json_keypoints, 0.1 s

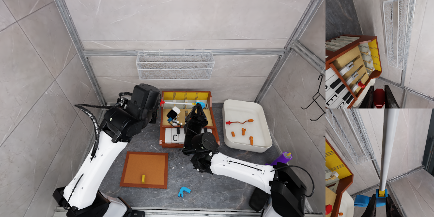R 360 -6 392, 96 -17 23, -27 -26 93, 15. L 329 172 441, 87 -10 -49, 48 -11 87, 17. Camera -102 92 877, 67 7 -73, 8 -100 -2
{"right": {"points": [244.8, 14.7, 364.5, 364.6, -0.9, 375.6, 355.2, -10.2, 408.1]}, "left": {"points": [225.3, 183.3, 500.4, 337.9, 169.7, 457.2, 320.3, 173.6, 425.4]}}

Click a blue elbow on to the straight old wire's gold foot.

{"right": {"points": [244.7, 18.0, 364.7, 362.4, -0.8, 381.8, 357.2, -6.0, 400.4]}, "left": {"points": [225.3, 183.3, 500.3, 333.9, 170.5, 450.0, 324.3, 172.7, 432.6]}}
